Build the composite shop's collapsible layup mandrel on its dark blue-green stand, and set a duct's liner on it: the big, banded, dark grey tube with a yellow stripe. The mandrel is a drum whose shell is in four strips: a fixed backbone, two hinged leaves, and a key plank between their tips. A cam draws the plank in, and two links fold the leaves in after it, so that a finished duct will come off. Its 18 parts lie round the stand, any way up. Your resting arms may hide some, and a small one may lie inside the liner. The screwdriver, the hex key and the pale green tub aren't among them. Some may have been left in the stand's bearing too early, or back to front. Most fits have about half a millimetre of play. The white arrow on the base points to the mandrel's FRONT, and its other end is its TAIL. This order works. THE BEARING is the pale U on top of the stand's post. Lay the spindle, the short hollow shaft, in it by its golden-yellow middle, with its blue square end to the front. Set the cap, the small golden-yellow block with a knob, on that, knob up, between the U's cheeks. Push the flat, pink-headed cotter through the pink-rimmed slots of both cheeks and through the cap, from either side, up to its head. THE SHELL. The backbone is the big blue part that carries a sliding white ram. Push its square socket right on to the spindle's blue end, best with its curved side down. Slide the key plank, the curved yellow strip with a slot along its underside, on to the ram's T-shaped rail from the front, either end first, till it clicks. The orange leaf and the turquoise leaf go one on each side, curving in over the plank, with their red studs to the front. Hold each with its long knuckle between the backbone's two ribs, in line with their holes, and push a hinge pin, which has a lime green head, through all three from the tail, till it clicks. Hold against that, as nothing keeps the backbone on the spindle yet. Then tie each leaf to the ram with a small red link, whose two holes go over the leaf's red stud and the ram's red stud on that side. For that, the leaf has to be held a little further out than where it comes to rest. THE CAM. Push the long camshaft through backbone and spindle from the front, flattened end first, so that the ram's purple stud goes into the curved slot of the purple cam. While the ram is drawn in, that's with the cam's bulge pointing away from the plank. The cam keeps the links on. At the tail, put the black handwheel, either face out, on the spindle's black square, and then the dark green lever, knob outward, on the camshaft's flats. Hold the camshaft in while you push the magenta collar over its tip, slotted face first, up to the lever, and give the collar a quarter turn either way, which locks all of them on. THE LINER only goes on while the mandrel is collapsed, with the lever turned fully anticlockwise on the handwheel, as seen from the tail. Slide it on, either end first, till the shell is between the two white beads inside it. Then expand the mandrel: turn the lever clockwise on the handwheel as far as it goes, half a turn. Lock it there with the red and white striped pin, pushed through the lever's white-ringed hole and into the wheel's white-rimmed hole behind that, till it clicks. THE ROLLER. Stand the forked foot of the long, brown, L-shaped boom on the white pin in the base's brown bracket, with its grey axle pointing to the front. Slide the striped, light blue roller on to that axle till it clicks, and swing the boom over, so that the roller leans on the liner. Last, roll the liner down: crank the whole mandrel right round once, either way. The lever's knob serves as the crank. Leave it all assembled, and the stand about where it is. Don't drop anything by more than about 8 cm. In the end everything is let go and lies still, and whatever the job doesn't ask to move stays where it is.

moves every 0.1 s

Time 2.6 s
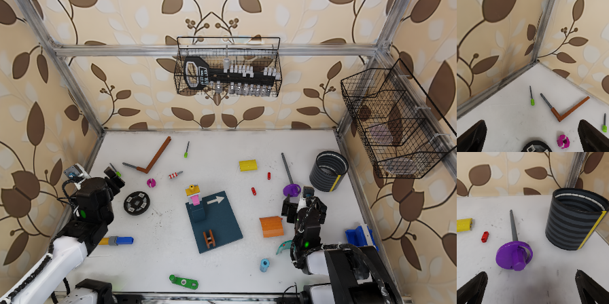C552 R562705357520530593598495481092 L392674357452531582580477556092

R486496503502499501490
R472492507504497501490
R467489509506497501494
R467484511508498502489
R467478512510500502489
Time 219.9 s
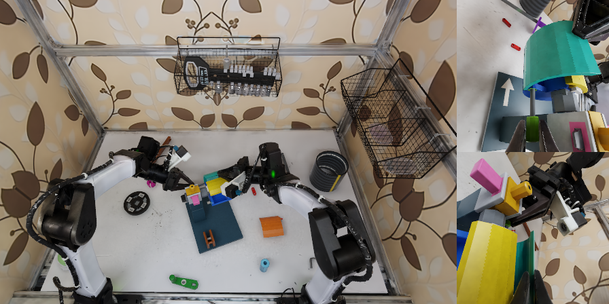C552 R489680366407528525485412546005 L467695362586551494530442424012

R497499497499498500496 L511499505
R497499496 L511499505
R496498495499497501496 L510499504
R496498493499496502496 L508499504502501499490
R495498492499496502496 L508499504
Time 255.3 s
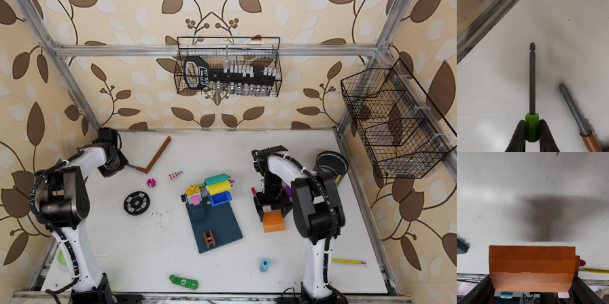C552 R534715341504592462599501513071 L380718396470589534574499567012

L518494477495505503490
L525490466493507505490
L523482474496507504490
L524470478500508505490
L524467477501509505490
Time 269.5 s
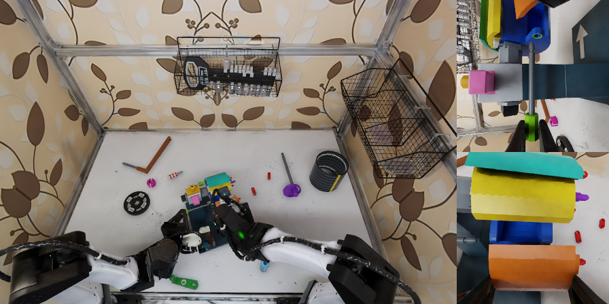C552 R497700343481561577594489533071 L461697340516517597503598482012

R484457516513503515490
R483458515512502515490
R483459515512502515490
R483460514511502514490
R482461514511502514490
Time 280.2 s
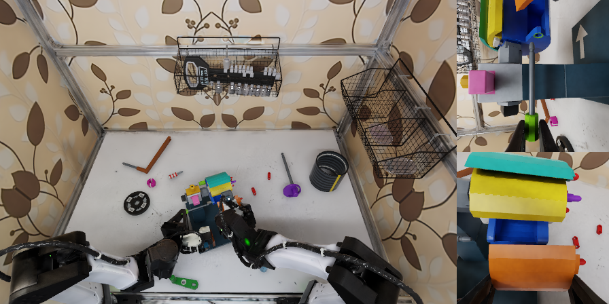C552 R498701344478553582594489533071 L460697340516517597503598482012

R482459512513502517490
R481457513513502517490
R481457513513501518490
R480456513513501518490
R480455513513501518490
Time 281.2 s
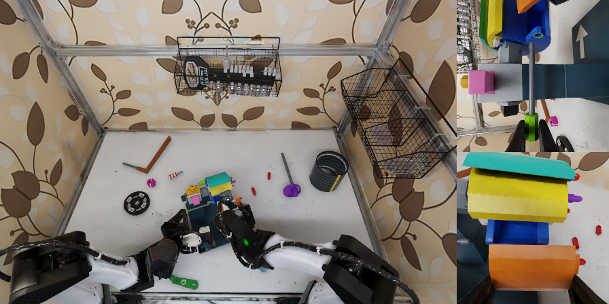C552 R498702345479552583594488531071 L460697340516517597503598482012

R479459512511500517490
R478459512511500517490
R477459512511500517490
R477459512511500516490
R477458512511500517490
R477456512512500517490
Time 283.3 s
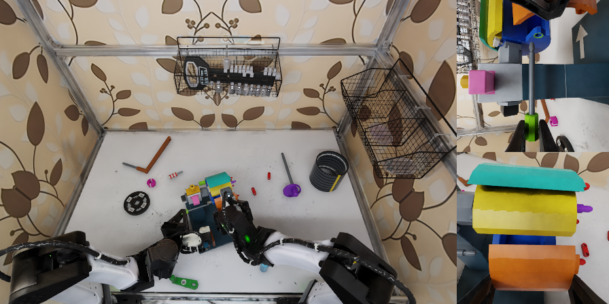C552 R495701347472551581593495536071 L460697340516517597503598482012

R485466510510498513490
R487468510510499512490
R489471509508500510490
R491475507507500509490
R492477506506500508490
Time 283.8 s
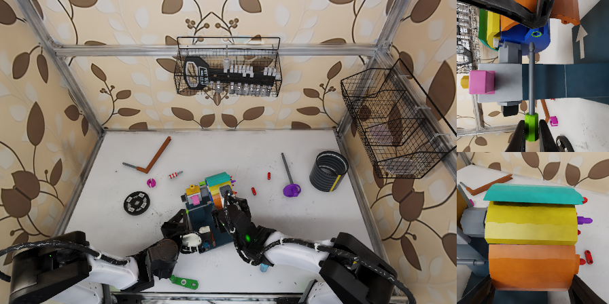C552 R494698348468546583593498537071 L460697340516517597503598482012

R493478506506500507490
R494482505505500506490
R497490503503500503490
R497491503502500503490
R497491503502500503490
R497491503502501503490
R497492503502501503490
R497492503502501503490
R497492502502500503490
R498492502502501503490
R498492502502501503490
R498492502502500503490
R498493502502500502490
R498493502502500502490
R498493502502500503490
R498493502502500503490
R498493502502500502490
R498493502
R498493502
R498493502502500502490
R498493502502500502490
R500496499501500501490
R502499496499500499490
R503498494
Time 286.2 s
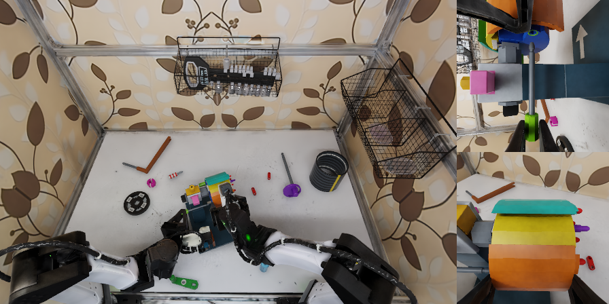C552 R493695349466543584593500537071 L460697340516517597503598482012

R505496491
R507495489
R508494487
R508495487
R509496487
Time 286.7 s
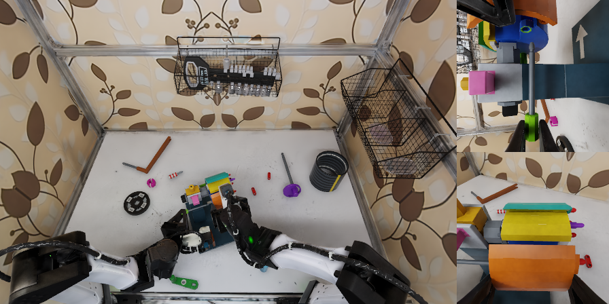C552 R493691345465543583592500539071 L460697340516517597503598482012

R509499491497503497490
R509503496496504495490
R508505500494504494490
R507507501494504493490
R507507502494504493490
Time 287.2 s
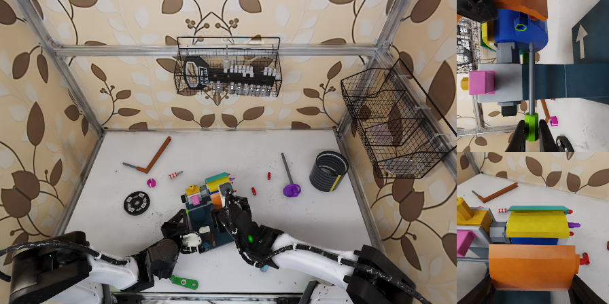C552 R493689344466546582592500538071 L460697340516517597503598482012

R506507503494504493490
R506507504494505493490
R506508505494505492490
R513533498488504485490
R521563491480503476490
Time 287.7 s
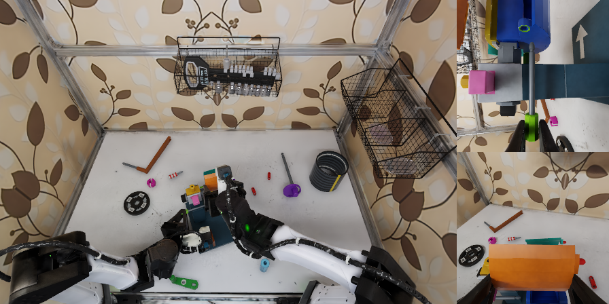C552 R488670350464533587593510535071 L460697340516517597503598482012

R523575488478502474490
R523576485479501474490
R523574483480500475490
R522573483481500476490
R522572483481500476490
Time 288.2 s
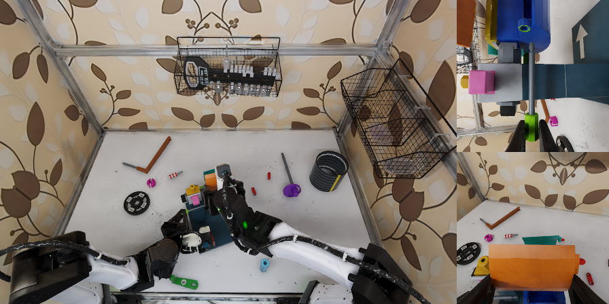C552 R489673351466537586594508533071 L460697340516517597503598482012

R521569483482500477490
R520557486483500479490
R518549489484500480490
R517549489484500480490
R517550489484500480490
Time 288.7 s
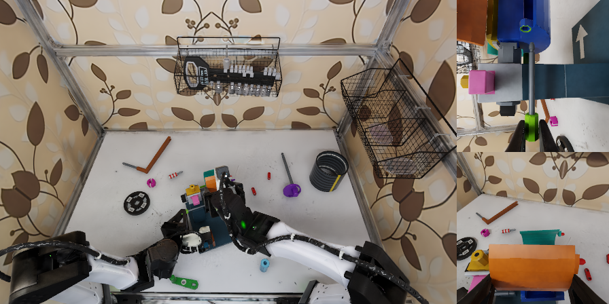C552 R489675351467540586594506533071 L460697340516517597503598482012

R518550490484500481490
R518550490485500481490
R517551490485500481490
R517551491485500482490
R517551491485500482490
R517551491485500482490
R516551491485500482490
R516552491485500482490
R515552491485500482490
R514552491485500482490
R514552491485500482490
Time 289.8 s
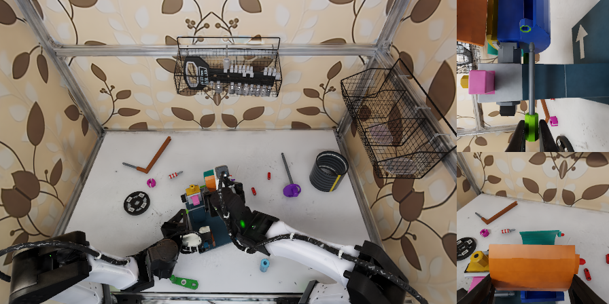C552 R489675351468540586594506532071 L460697340516517597503598482012

R513552490485500482490
R514553488484499481490
R514554486484499481490
R513554486483499481490
R513554485483498481490
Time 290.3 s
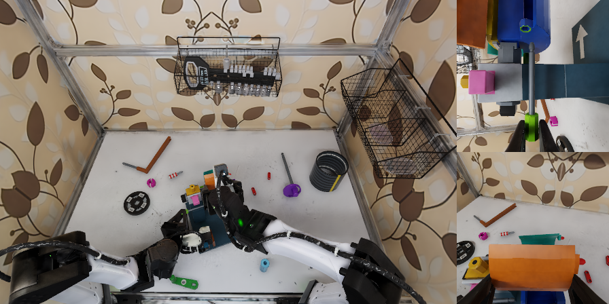C552 R488675352469539587595506531071 L460697340516517597503598482012

R512555484483498481490
R513555483483498481490
R513555484483497481490
R513556484483497481490
R512556484483495482490
R512556485483494482490
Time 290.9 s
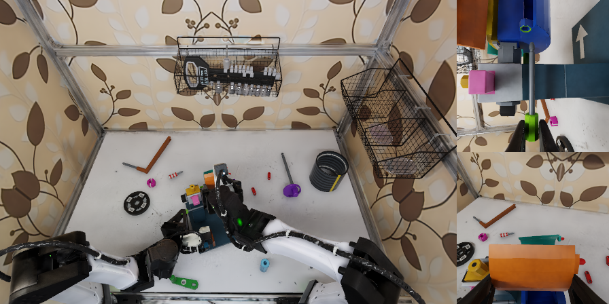C552 R488675353470539587595507530071 L460697340516517597503598482012

R513556486483493483490
R514556487483492483490
R514557487483492483490
R514558488483493483490
R515559489483494483490
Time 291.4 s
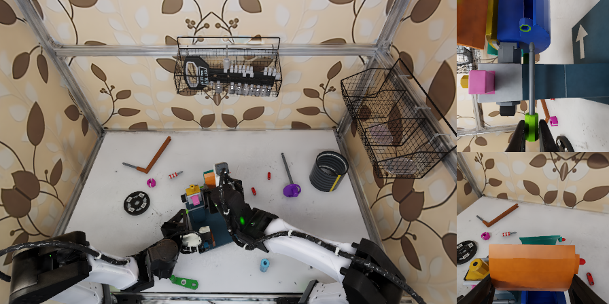C552 R488674353467539586594508533071 L460697340516517597503598482012

R516560490483495483490
R516560490483495483490
R515560490484496483490
R515560490484496483490
R516559490484497483490
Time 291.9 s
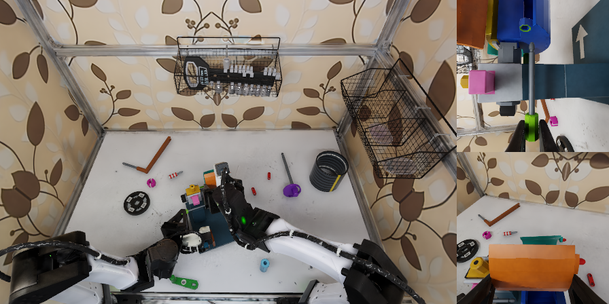C552 R488674353465539585593508535071 L460697340516517597503598482012

R516558490484497484490
R516558490484497484490
R516559490484497483490
R515559490484497483490
R515559490484497483490
R516559490484497483490
R516558490484497483490
R516558490484497483490
R516559490484497484490
R500500500500500500490
hold
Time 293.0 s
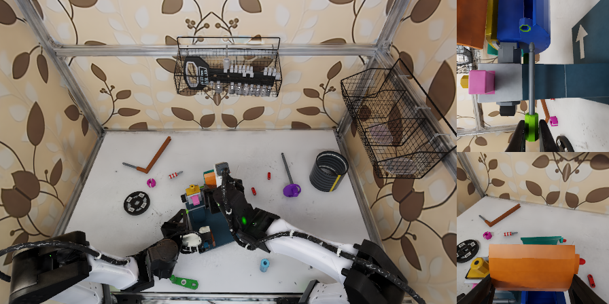C552 R488674353464538585593509536071 L460697340516517597503598482012

R501504500
R503508498497500496490
R505509496496500495490
R505510496496500495490
R506511496496500495490
R505511496496500495490
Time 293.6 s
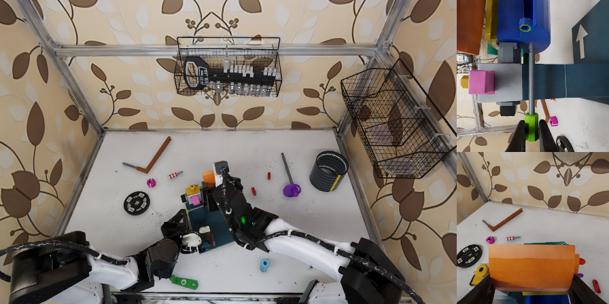C552 R487673354463536586593510536071 L460697340516517597503598482012

R513513485490498490490
R519514474484496486490
R524517468479495484490
R523518467478495484490
R518516475482496488490
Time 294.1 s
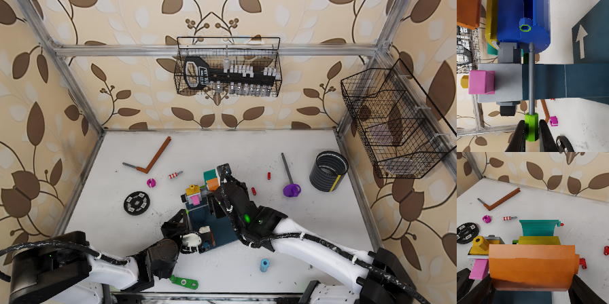C552 R492676347465553577592505538071 L460697340516517597503598482012

R515520482484497488490
R514520488484498489490
R510517495487499491490
R505515500490500493490
R503515500492500494490
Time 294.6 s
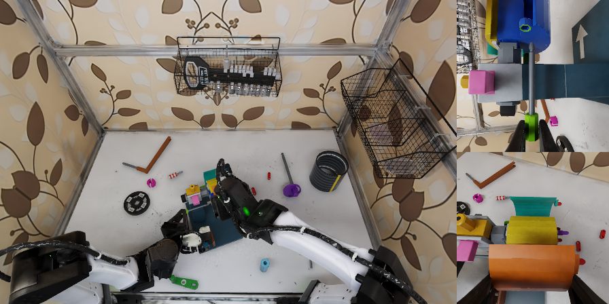C552 R495681345470567568592501539071 L460697340516517597503598482012

R501512500495500496490
R500508502497500498490
R500504502
R499505503
R499506503
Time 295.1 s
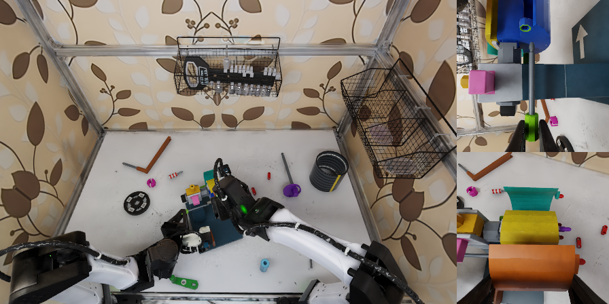C552 R495684346472570566592501538071 L460697340516517597503598482012

R499505502
R500504501
R500504500
R501505499
R501505499499499497490
R501505499498499497490
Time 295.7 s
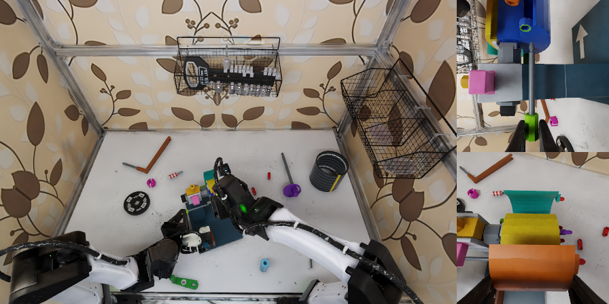C552 R495684347472569567593501538071 L460697340516517597503598482012

R501505499
R501503498
R502501498
hold
hold
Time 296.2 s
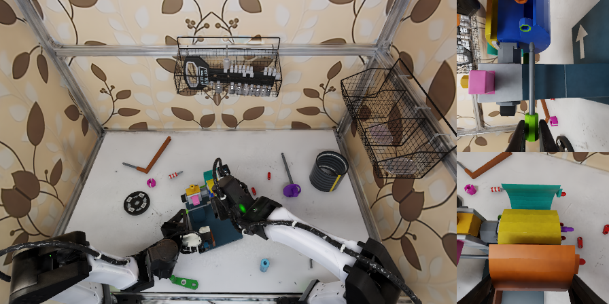C552 R495686347473571565592500538071 L460697340516517597503598482012

hold
R500498500
R499497501
R499497501
R499497501
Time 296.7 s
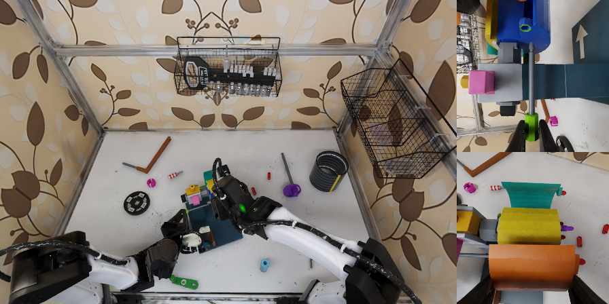C552 R495686346473571565592500539071 L460697340516517597503598482012

R499498501
hold
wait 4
R499498502502501502490
R497496503503501503490
R496495504504501504490
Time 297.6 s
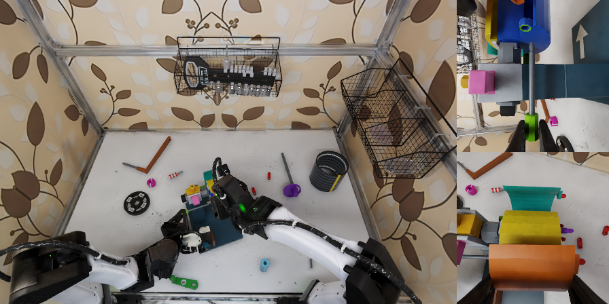C552 R495685347472570566592500539071 L460697340516517597503598482012

R496495505504501504490
R497496504503501504490
R498498503503502503490
R500500502502502502490
hold
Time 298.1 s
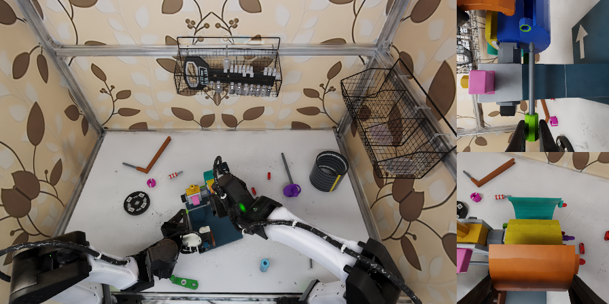C552 R493683348470567568592502539071 L460697340516517597503598482012

R501502501
R502502500
R502503500
R502503499
R502503499
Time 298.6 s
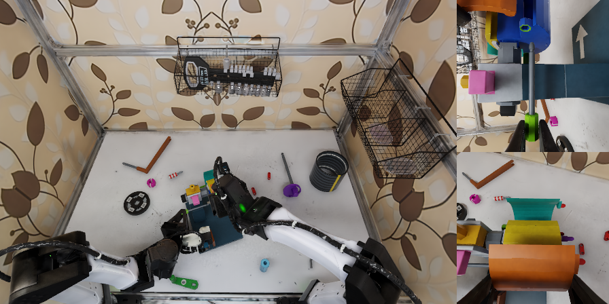C552 R493683349471567569593502537071 L460697340516517597503598482012

hold
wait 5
R500500500
R500501500
R499501500500499500490
hold
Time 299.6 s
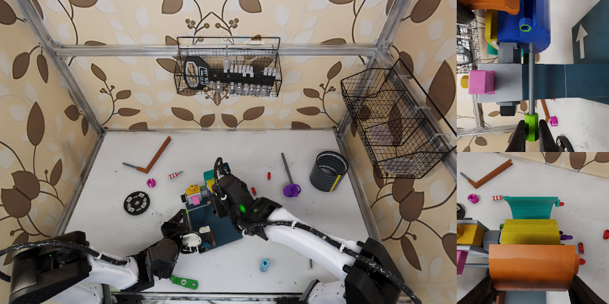C552 R494684349471567569593502537071 L460697340516517597503598482012

R498500500
R498501499499499501490
R498501499
R498502499
R498502499
R498503500
R498503500
R497503500
R498503500
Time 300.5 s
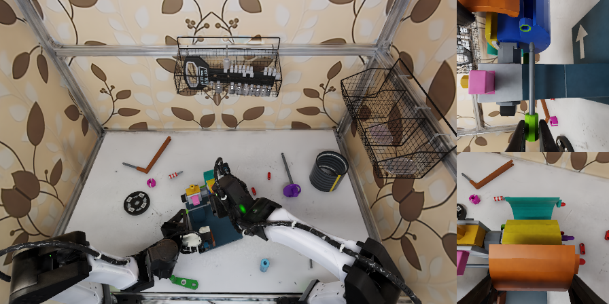C552 R493684349470566569593503537071 L460697340516517597503598482012

R498504500
R498505501
R498505501
R498505502
R498506502
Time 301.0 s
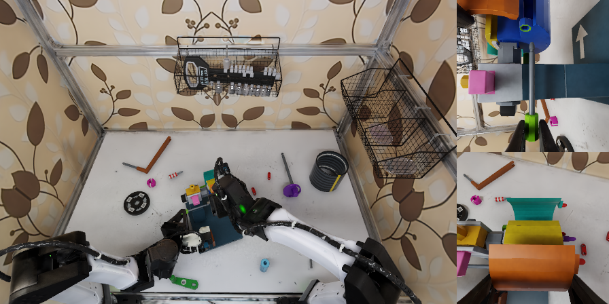C552 R493684349469566569593504537071 L460697340516517597503598482012

R498507503
R498509503
R499509503
R499509502
R500507502
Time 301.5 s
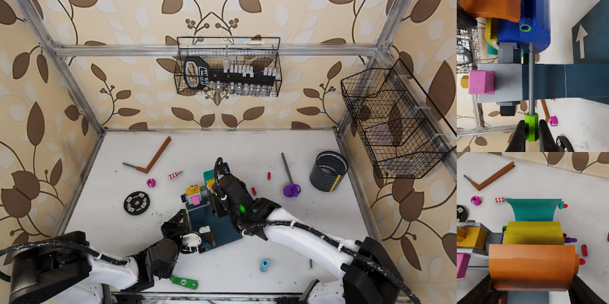C552 R493684349469566569593504537071 L460697340516517597503598482012

R499507501
R499507501
R500507501
R500506501
R501506500
R501506500
R501505499
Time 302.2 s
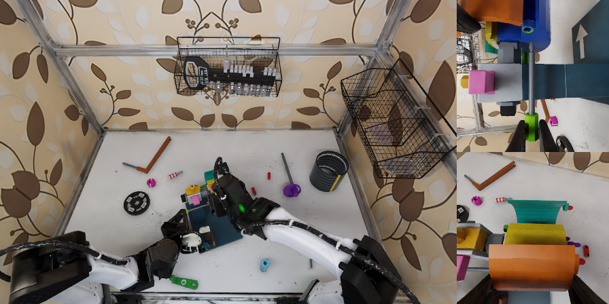C552 R492685350469566568592505538071 L460697340516517597503598482012

R502504500
R502503500
R502503500
R502503499
R502502499
R502502499
R502502499
R502502499
R502502499
R502502499
R502502499
R503500499500501498490
R505498498501502498490
R505497497502503497490
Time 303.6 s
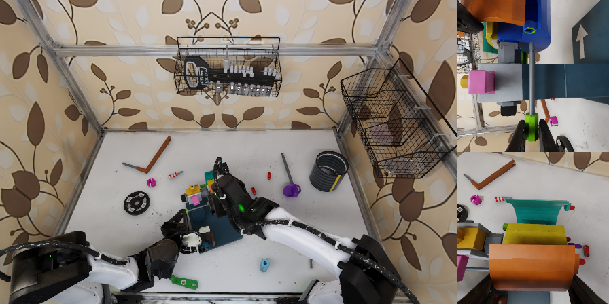C552 R493686350470567568593504537071 L460697340516517597503598482012

R506495497504505497490
R503492498506506499490
R503490499508507499490
R503489499509508500490
R501486500510508502490
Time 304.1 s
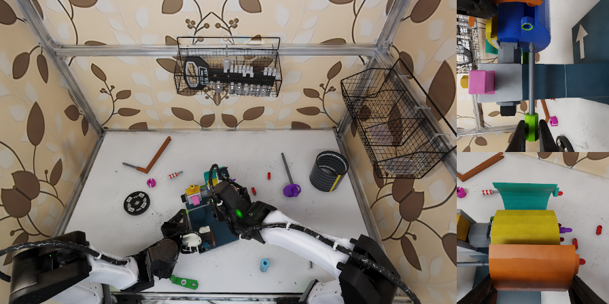C552 R496688348479567571594494533071 L460697340516517597503598482012

R498485500510507503490
R497483500511507504490
R495483500510506505490
R493484499510505506490
R492484501508504507490
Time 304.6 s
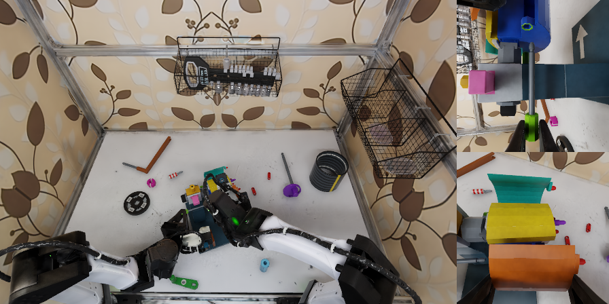C552 R497689346486564576595487527071 L460697340516517597503598482012

R492485503507503508490
R491485505506503508490
R491486506506502508490
R491487506506502508490
R490486506506501508490
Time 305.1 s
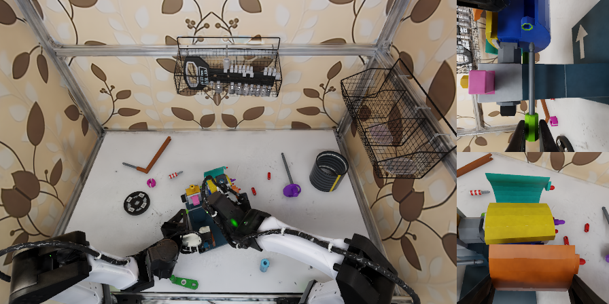C552 R497690346488563577596487526071 L460697340516517597503598482012

R490486506505501508490
R490486506505501508490
R490486505505501508490
R489485504505501508490
R488484504505501508490
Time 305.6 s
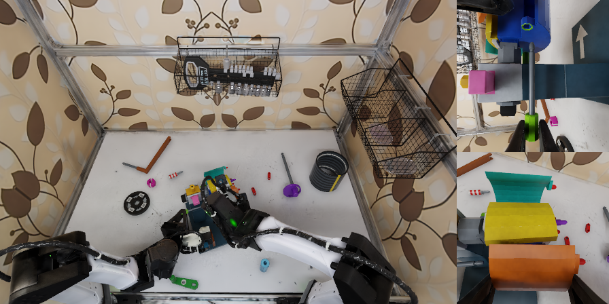C552 R496690347488563577596487526071 L460697340516517597503598482012

R488484504505501508490
R488483503506501509490
R487481503506501509490
R486481503506501509490
R486481503506501509490
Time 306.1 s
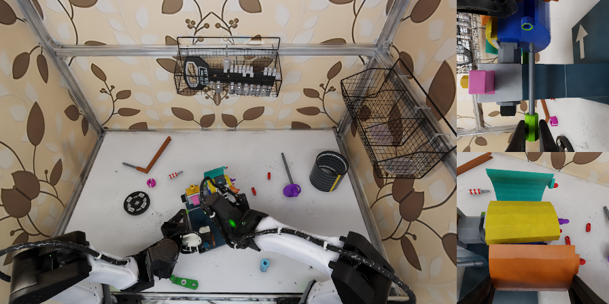C552 R496691346488563577596486525071 L460697340516517597503598482012

R486481503505501509490
R486480503506501509490
R486479503506501509490
R485479503506501509490
R486479504506501509490
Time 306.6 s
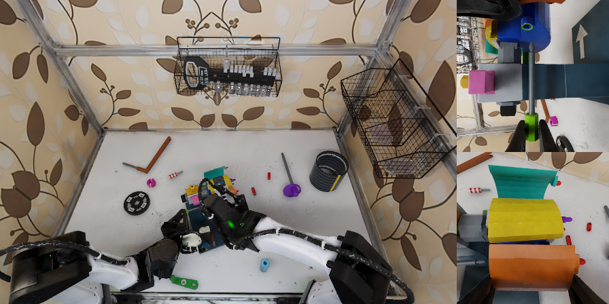C552 R495692346489563577596486525071 L460697340516517597503598482012

R486478504506501509490
R487477504506501510490
R487477504506501510490
R488478505505500509490
R491481504504500507490
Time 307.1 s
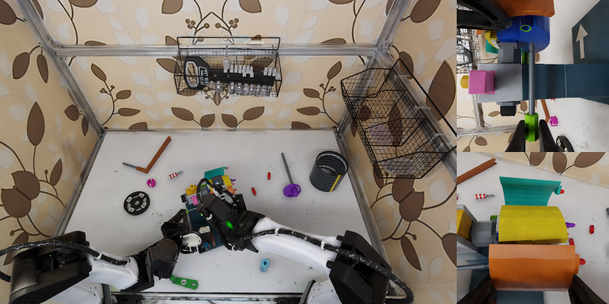C552 R493690346487561578596489525071 L460697340516517597503598482012

R495486503503500505490
R495487503503500505490
R495487503503500505490
R495487503503500505490
R495487503503500505490
R495488503503500505490
R495489504503501505490
R495490504503501504490
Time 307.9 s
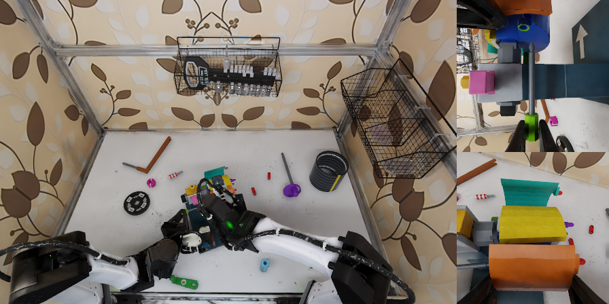C552 R493689346487561578596489525071 L460697340516517597503598482012

R495491504503501504490
R495491504503501504490
R496491504502501504490
R496492504502501504490
R496492504502501504490
R496493504503501504490
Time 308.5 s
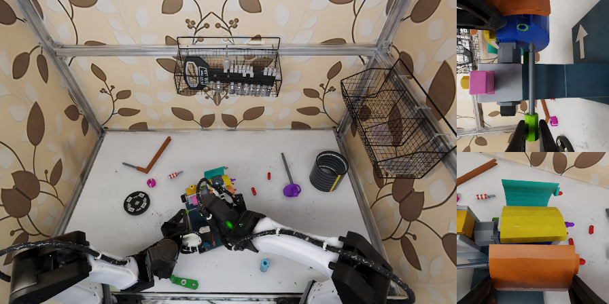C552 R493689346487561578596489525071 L460697340516517597503598482012

R496493504503501504490
R496493504503501504490
R496493504502501504490
R496493504502501504490
R496493504503501504490
R496493504503500504490
R496493504503500504490
R496493504503500504490
R496493504502500504490
R496493504502500504490
R495493504503500504490
R495493503503500504490
R497495501502500503490
R500497500501500502490
R502498498
R504500497500500501490
R505500496
R506502495500501499490
R507503494
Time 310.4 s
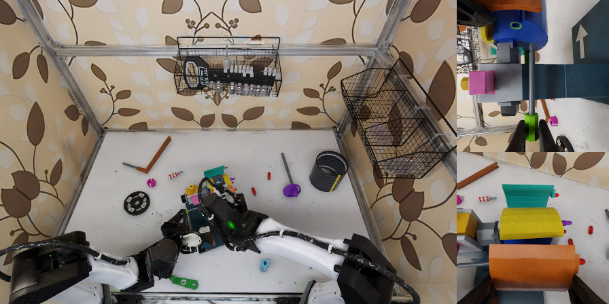C552 R493687345485560578596490526072 L460697340516517597503598482012

R508503493499500498490
R509503496497500497490
R508506498494500496490
R507508501492499495490
R507508503491499494490
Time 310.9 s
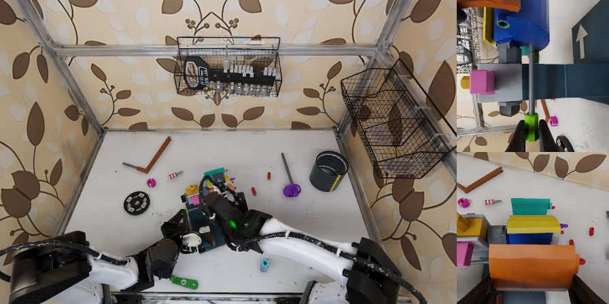C552 R493683344482561577596493527072 L460697340516517597503598482012

R507509504491499494490
R507511505491499493490
R506512506492499493490
R506514507492499493490
R506517508492500492490
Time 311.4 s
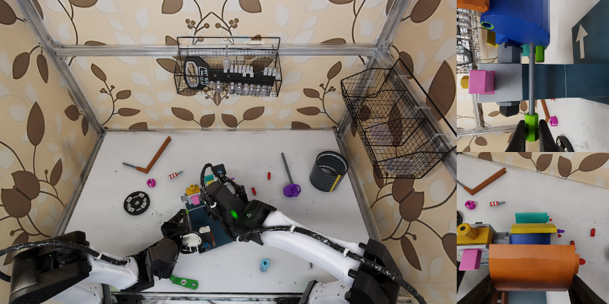C552 R493677345479563574596497529072 L460697340516517597503598482012

R506521508492500491490
R507528507492500490490
R511542501489499486490
R517561489484498479490
R519569483481497475490
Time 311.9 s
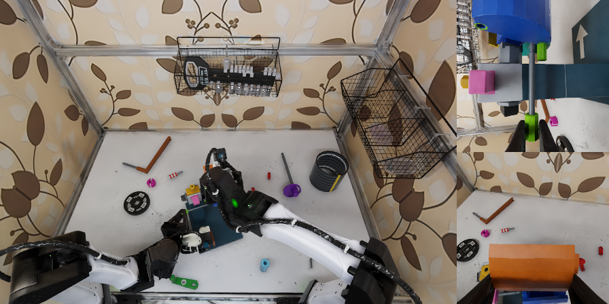C552 R488666353473552581596509526072 L460697340516517597503598482012

R521570482481497475490
R522568481481497475490
R522566480481497475490
R523567480481497475490
R523567480481497475490
